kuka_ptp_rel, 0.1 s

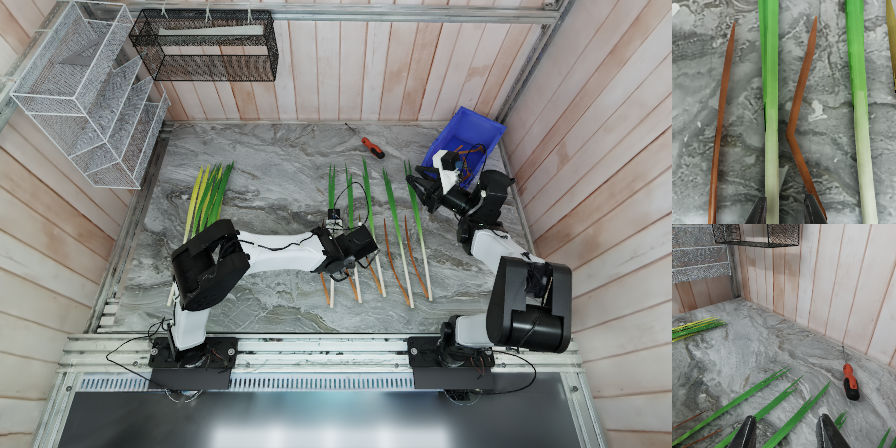R joints -8 80 34 36 -55 -8, 372 -223 214, 68 73 -10, 73 -68 -2, 32. L joints -63 114 73 -33 -26 -61, 254 -31 26, 50 -2 -86, 1 -100 3, 22. Camera -140 -26 895, 48 -1 -88, 0 -100 1

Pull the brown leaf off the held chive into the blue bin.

R: GRIP(32.1)
L: PTP_REL {A1 0.02, A2 0.09, A3 0.08, A4 0.02, A5 0.11, A6 -0.02}
L: GRIP(20.7)
